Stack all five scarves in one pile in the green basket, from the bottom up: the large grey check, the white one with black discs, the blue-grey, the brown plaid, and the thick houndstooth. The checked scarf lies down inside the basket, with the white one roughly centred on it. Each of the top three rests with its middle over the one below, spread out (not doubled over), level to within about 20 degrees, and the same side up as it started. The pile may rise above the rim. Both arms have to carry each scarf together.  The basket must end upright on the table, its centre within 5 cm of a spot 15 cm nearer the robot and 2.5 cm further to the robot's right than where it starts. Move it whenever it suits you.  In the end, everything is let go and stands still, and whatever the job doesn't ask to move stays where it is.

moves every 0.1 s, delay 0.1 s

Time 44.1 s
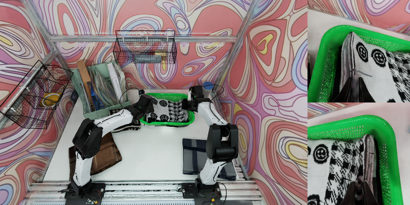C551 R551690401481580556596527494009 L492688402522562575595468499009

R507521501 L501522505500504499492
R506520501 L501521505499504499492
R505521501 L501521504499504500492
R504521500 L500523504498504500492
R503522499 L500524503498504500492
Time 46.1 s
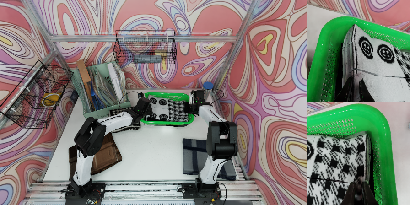C551 R555697402480580557596528494009 L490696404524562575594467496009

R499501498 L501501499
R499501498 L501501499
R499501498 L501501499
R499501498
R499501498
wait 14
R500499500500500500520 L500499500500500500520
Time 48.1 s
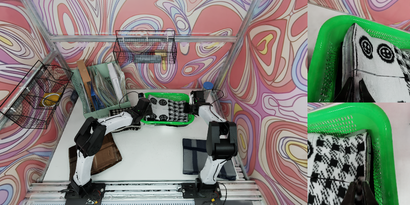C551 R555698401480580556596528494009 L490697404525562574594467496009

R500499501500500500520 L500499500500500500520
R501498502501501500516 L500499501500499500516
R505497505502503498500 L498498502
R507496506503504498500 L497496502
R507496506503504498500 L497495503502497499500
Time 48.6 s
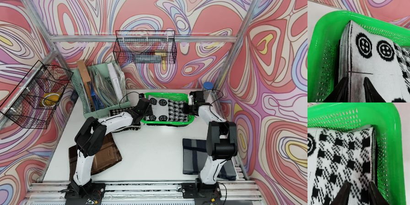C551 R553698400477581554596529497027 L491698403526564573594467494027

R508484503502504498500 L496483498502497499500
R508472498502504499500 L495472494
R513461489502503499500 L501458485501498499500
R518449483503504498500 L506443479
R524459475503504498505 L517444472502500497505
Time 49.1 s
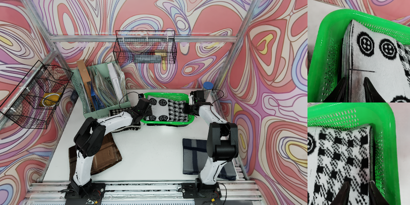C551 R554693397479581554596528496027 L491695400524566572595470496027

R531476469502504497505 L522454468502500497505
R533495465500503496500 L520472466499499499500
R531509461497503496500 L517487466
R529509462498502496500 L516490467498497500500
R528504464500501496500 L516490469499497499500
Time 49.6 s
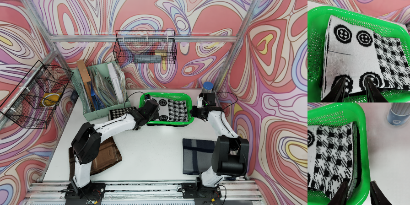C551 R565690384485582555596525490032 L502687386527566570595470492032

R529501465501501496500 L517491470500497498500
R528500466502500497500 L517493470500497498500
R525502466501500497500 L517495471500497498500
R524504465500500498505 L517499470500497499505
R524504465500499498505 L518503470499497499505
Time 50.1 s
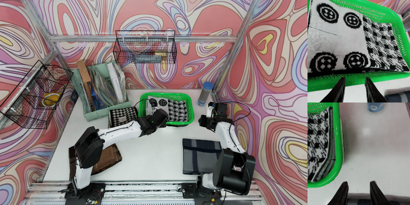C551 R577692370492582556597520485034 L512689373528568568595469491034

R524505465500499498500 L518506472499497500500
R523505464500499498500 L518510472498497500500
R521505464500498498500 L519513472498496501500
R521505464500498498500 L518513472498496501500
R521506464500498498500 L519512472498497501500
